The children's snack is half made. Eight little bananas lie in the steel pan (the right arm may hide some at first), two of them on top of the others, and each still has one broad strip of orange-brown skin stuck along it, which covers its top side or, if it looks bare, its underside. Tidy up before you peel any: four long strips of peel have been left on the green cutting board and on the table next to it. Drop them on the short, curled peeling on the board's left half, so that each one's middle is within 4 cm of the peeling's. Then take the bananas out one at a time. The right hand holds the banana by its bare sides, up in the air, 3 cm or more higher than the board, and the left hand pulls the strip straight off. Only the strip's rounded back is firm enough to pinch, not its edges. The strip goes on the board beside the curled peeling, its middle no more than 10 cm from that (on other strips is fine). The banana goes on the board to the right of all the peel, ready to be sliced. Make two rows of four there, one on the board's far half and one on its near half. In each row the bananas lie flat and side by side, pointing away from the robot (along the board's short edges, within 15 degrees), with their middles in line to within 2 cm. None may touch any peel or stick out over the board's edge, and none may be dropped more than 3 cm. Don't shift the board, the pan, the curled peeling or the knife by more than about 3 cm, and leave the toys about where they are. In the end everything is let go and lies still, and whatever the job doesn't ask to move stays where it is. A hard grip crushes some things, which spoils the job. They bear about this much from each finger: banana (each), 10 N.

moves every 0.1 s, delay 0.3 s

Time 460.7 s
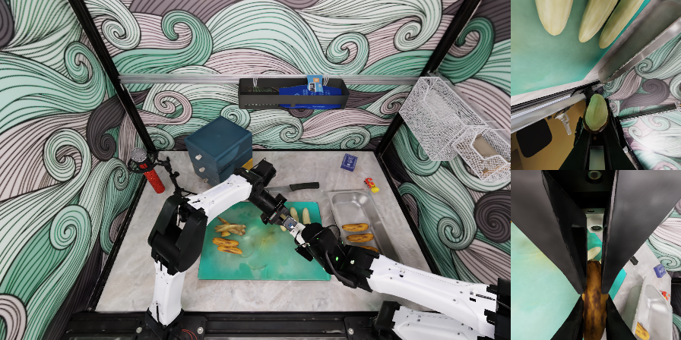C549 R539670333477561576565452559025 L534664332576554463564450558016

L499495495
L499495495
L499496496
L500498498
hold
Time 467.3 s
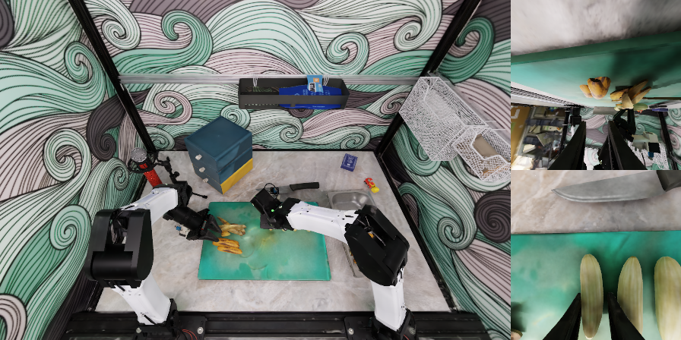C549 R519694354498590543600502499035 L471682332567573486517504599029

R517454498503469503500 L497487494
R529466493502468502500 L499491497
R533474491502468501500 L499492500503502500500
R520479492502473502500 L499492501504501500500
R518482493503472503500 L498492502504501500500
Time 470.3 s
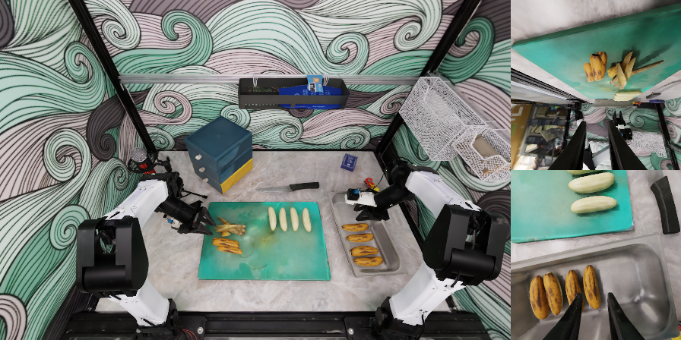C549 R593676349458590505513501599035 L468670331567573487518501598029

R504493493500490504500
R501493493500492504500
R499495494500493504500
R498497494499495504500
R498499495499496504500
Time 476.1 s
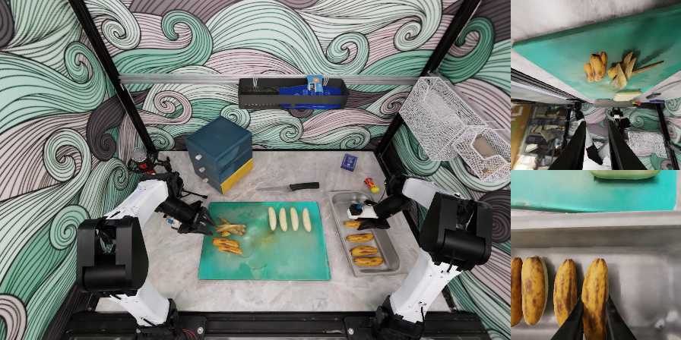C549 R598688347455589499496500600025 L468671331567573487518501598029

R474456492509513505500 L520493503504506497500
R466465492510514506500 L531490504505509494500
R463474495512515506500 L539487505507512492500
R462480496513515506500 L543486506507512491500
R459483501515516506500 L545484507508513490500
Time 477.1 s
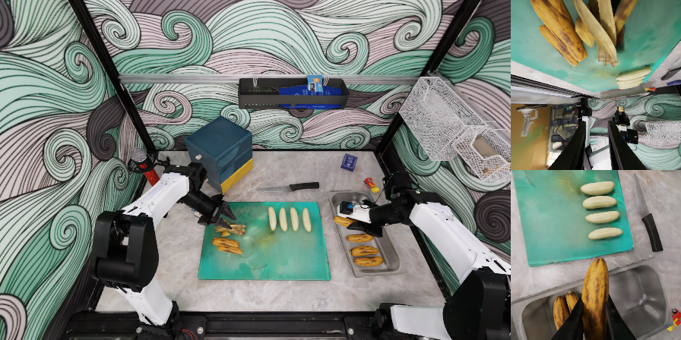C549 R577669336456586525522483596025 L486665335570569481537488592029

R462488513520522505500 L546483505508514489500
R461486515521523506500 L546484503508515489500
R462484516521524507500 L545485503508515489500
R465482519521524507500 L542489501507514489500
R471479523521523508500 L536493497506513490500
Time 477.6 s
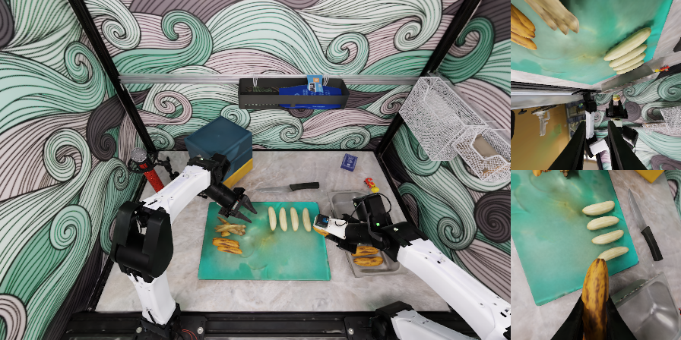C549 R558672329462582543537470588025 L504660338572564474553473581029

R475479524520521509500 L530496495505511491500
R480481523518519509500 L526496496505510492500
R482481520516516509500 L523495498504508492500
R487480519514512509500 L517495498503506494500
R487480517513510509500 L516496497503505494500
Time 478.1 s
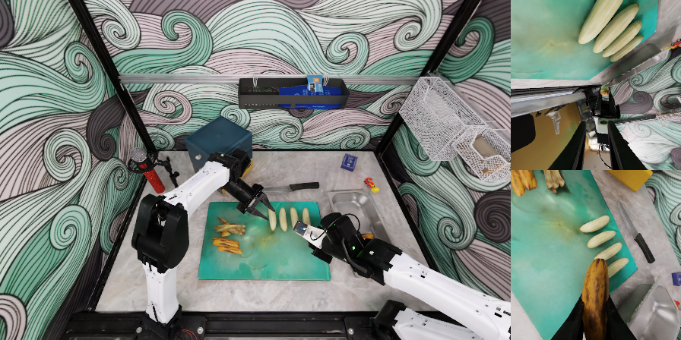C549 R546674329471575559550459576025 L517658338573561468562463570029

R487481516513509508500 L515496496503505494500
R485483513512507507500 L516496496503506494500
R484483513512507507500 L517497497502506494500
R485482513512507508500 L517497498502506494500
R485481513511507508500 L515497496502505495500
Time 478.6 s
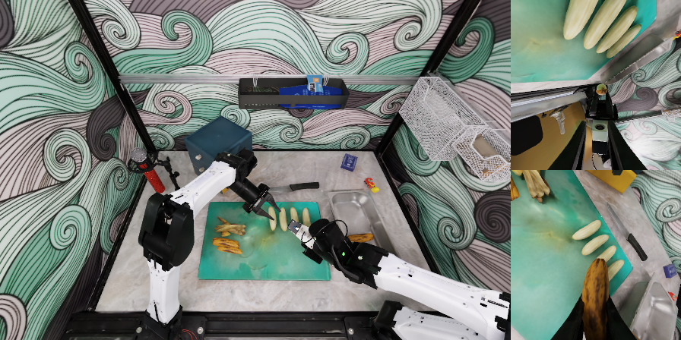C549 R543674330477571566557455569025 L520658338573560466564459565029

R487480513510506509500 L512497495501504495500
R489480513510505508500 L509496495501503496500
R490478513510503509500 L508496497501503496500
R490478512509502508500 L508496497501502496500
R490479511508502508500 L507496497501502496500
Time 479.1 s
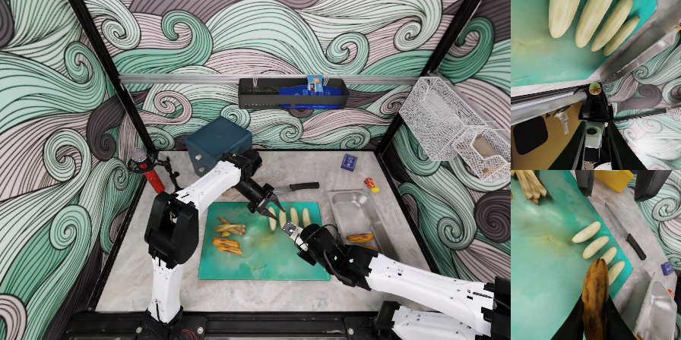C549 R541675330480569569560452564025 L523659338573559465565456562029

R491480510508502508500 L507497497500502496500
R491481510508502507500 L506497496500502497500
R492483508506501506500 L504498497
R493487506505500505500 L502499499
R495490503503500504500
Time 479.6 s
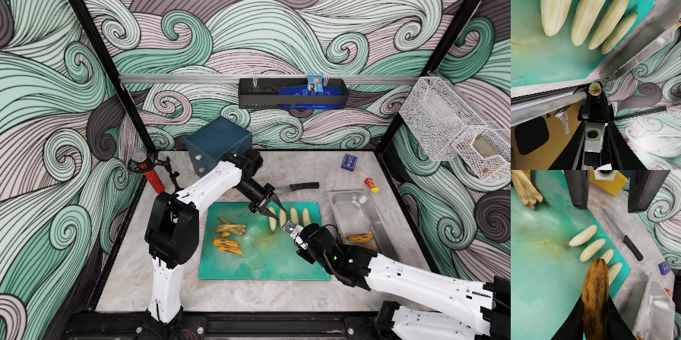C549 R540674332480566572562452562025 L524658338574558464565455561029

R497492502502500503500
R498495501
R499498500
hold
hold
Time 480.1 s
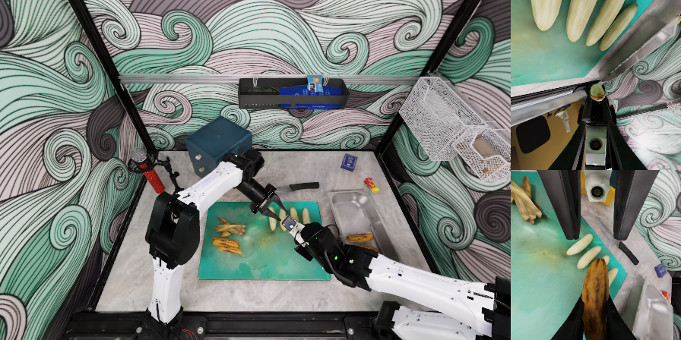C549 R539670333477562575565452559025 L525657337574556463565453560029

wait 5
L505504497
L511508494498500501500
L517512491
L519516488496499502500
L518518489496498502500
L513514493497498502500
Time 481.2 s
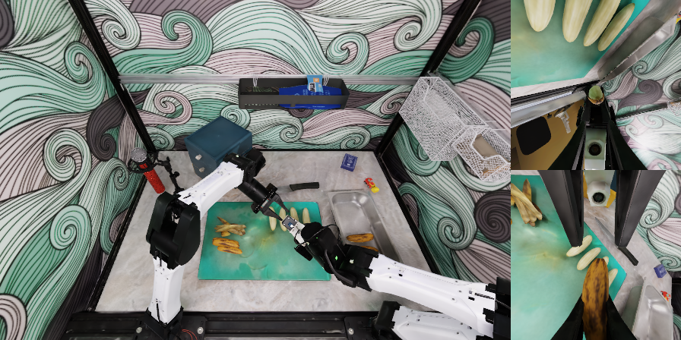C549 R538670333477561575565452559025 L528658337574556464565452559029

L510512496498498501500
L508510497498498501500
L507511496498498502500
L504510496498498502500
L502508497
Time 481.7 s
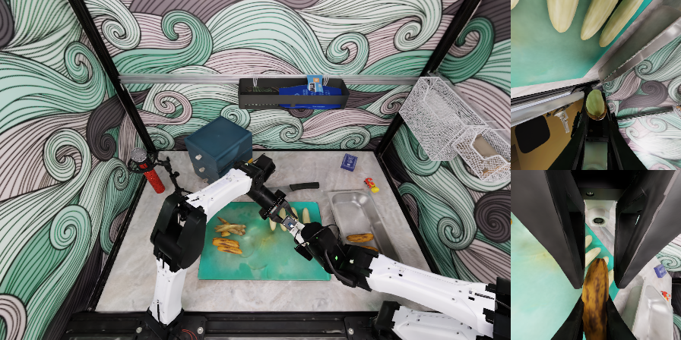C549 R538670333477561575565452559025 L533661334574556462565454560029

L500508497
L499506498
L499506497
L499506497
L499504497499500502495
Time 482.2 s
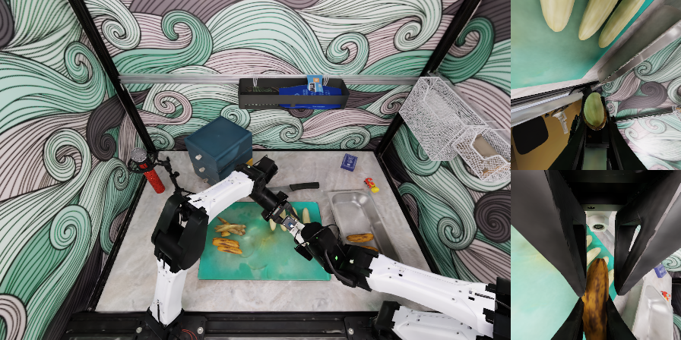C549 R538670333477561575565452559025 L535662334574555462565454561029

L499502499500500501495
L499501500501500501495
L499500500501500501495
L499500500500500500495
L500499499500500500495
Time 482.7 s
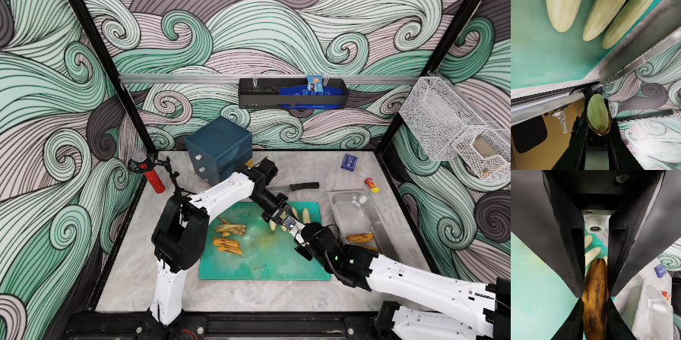C549 R538670333477562575565452559025 L535664333574556462565456562024

L500499499500500500495
L500499500500500500495
hold
hold
hold
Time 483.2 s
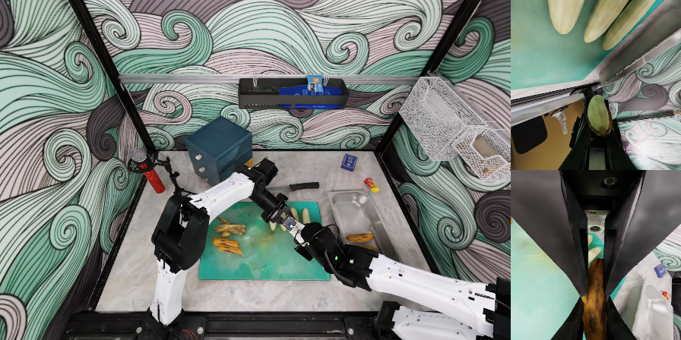C549 R538670333477562575565452559025 L535664333574556462565456562016

hold
L500497499500500500495
L500496499500500500495
L499494497500500500495
L499492496500500500509
L499491495
L499490495
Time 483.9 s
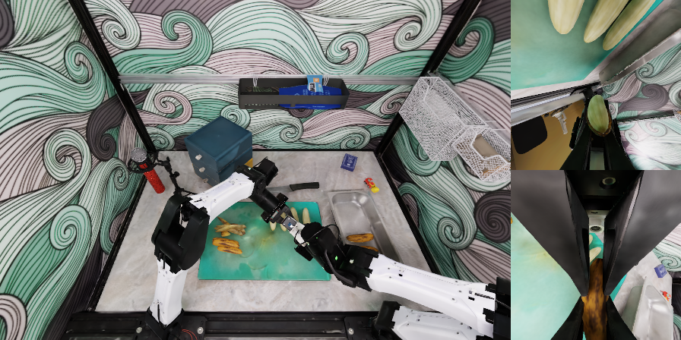C549 R538670333477562575565452559025 L535664333574556462565456562015

L499490495
L499490495
L499490495
L499490495
L499490495
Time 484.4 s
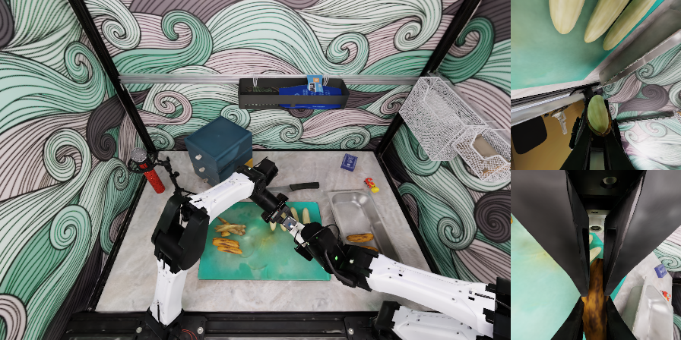C549 R538670333477562575565452559025 L535664333573557462565457562015

L499493496
L500497499
hold
L500503501
L500502502
L500502501
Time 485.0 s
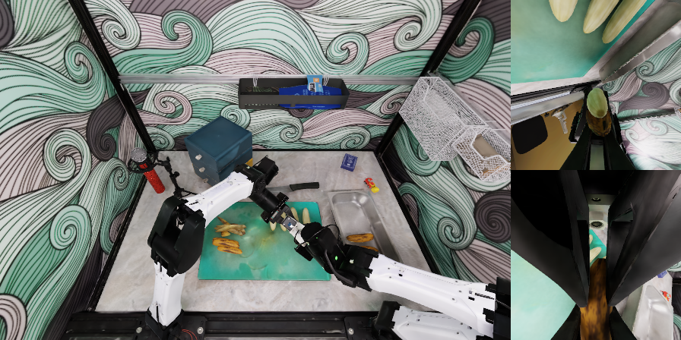C549 R538670333477562575565452559025 L534661331573557463566456562015

L500502502
L501502501
L501502501
L501503501
L500503501
R504501498 L497501503
R507502495 L495500504
R514505490 L490497507
R520510485 L486494511
R525515482 L483491515
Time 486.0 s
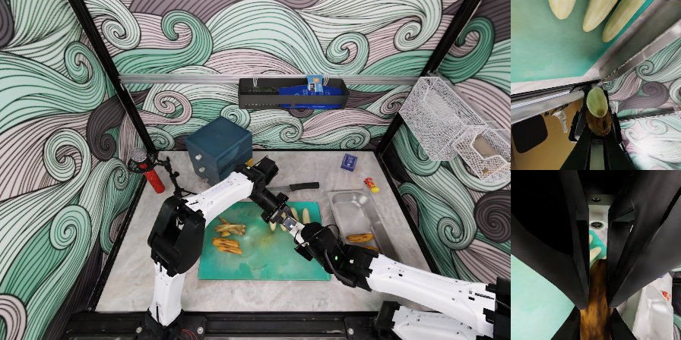C549 R538670333477562575565452559025 L534661331573556462565456562015

R526517481 L482490515
R525518481497501498500 L478492510500499500500
R524519481496503497500 L475495507499498501500
R519520485493507499500 L466502500496494504500
R516521488490511500500 L459505494494491506500
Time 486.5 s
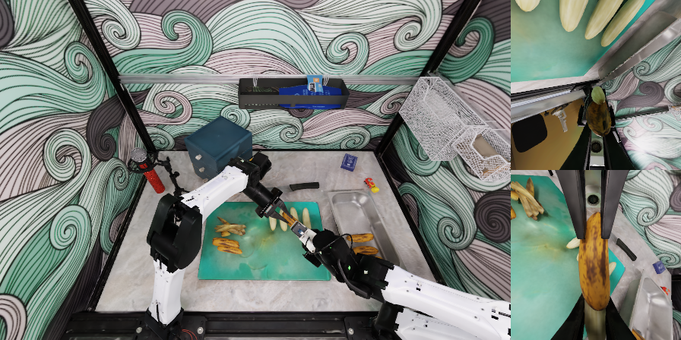C549 R544670328475559577566453558025 L529658335574556463565456562015

R513521490490511500500 L461504490494490506500
R511520491490513500500 L461500491496489507500
R509516493490514502500 L460501492497487508500
R508512494491515503500 L459505493497486509500
R508510495491516504500 L457508493496485510500
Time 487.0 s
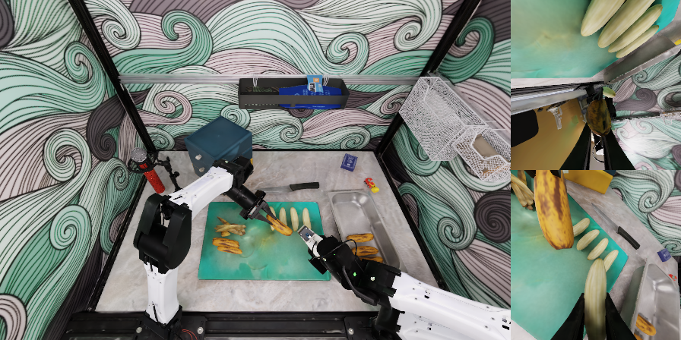C549 R549675324480564574573460555025 L515662334575557465560466573015

R508510495491517503500 L457509494496485510500
R508511494490516502500 L457510494496486510500
R509512494490516502500 L456511494496486511500
R510512493490517503500 L456512493495486511500
R510512493490516502500 L457512491494486511500
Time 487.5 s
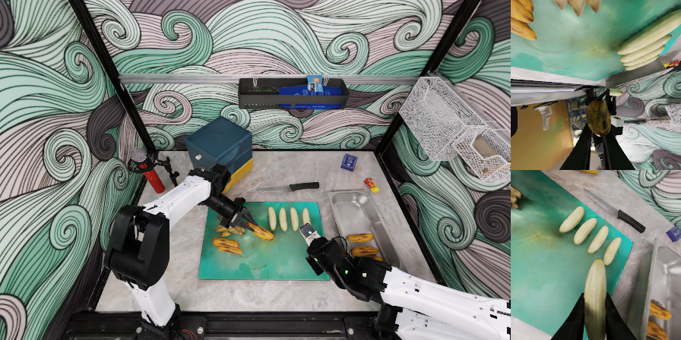C549 R549678323488571569584471545025 L499665330575560474547478585015

R510513492490517502500 L460519490493486512500
R509513492489517503500 L463526490492485512500
R509513492490515502500 L469527491493487512500
R509514492488516503500 L475532496494488511500
R509515492487517504500 L481536500496488511500
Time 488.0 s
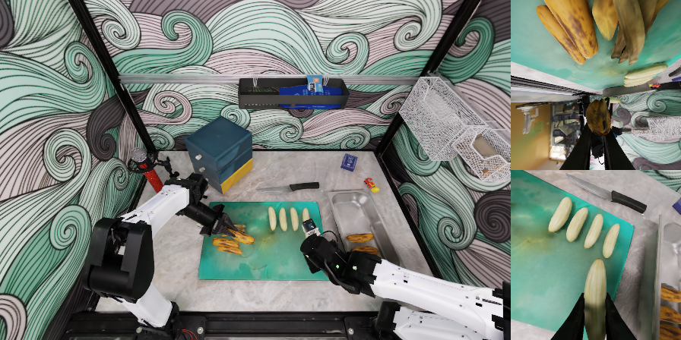C549 R550680323496577564594481530025 L484672326573566482532491594015

R508513492488514502500 L486530501498490509500
R509515492488516503500 L489525503499493507500
R510517491486517503500 L491519506501495506500
R510524492487516502500 L492514506501497505500
R510530491488514501500 L493511502499498504500
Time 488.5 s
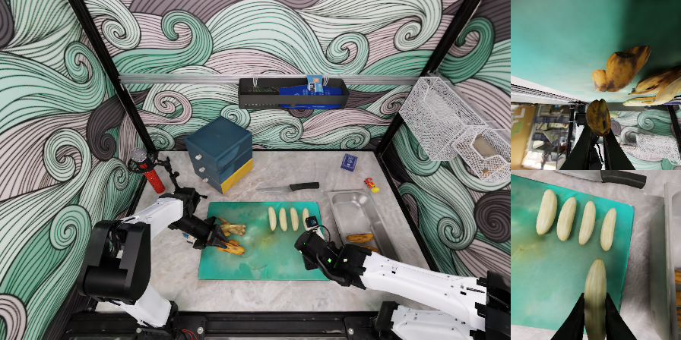C549 R550683322499582557598490516025 L478683323570570484521501598015

R509530491491509500500 L494508501499498504500
R508528492494506499500 L494506500498499504500
R509522492496503498500 L494505499498499504500
R510517492496502497500 L494505499498499504500
R510512493496501497500 L495504499498499503500
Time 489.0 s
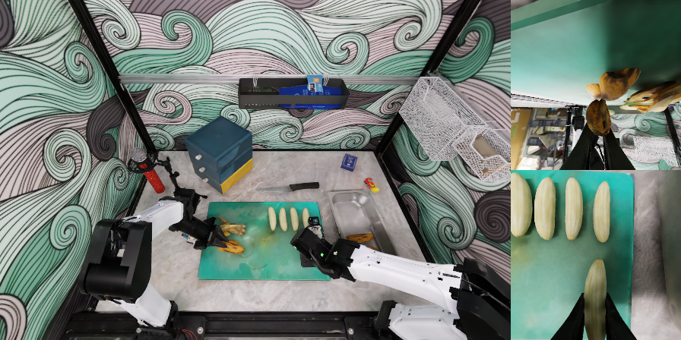C549 R550689322503588548600496500025 L478686325569571488519499598015

R510511492496500496500 L496502499498499502500
R511511492496500496500 L498501499
R512511491496500495500
R511510492496500496514 L500499499499500500514
R508507494497500496509 L500499500500500500514
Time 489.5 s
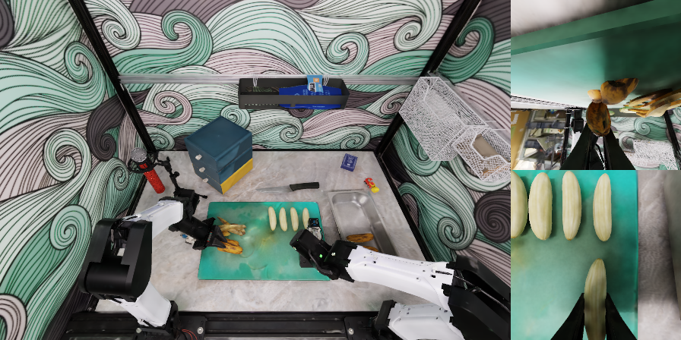C549 R549691322502588548600498499025 L476687325567573488518501598015

R506504496497500497500 L500499500500500500509
R504503497498500498500
R503501498
R501500499
R501500499
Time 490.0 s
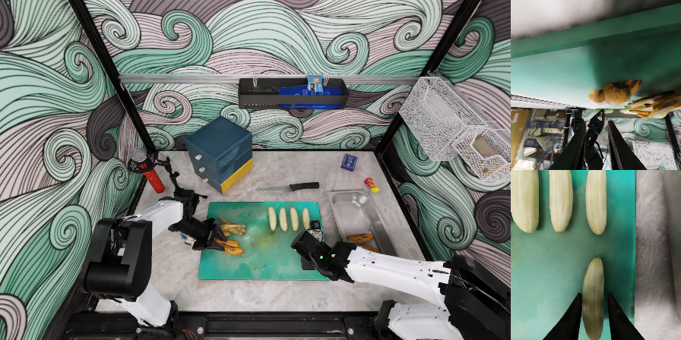C549 R552694320505589545600495498035 L476687325567573487517502598029

R501492499 L499489501
R500484499500499500500 L499479501
R498474501500493500500 L495466501
R494464503501488502500 L491456500
R493462505502481503500 L489459497
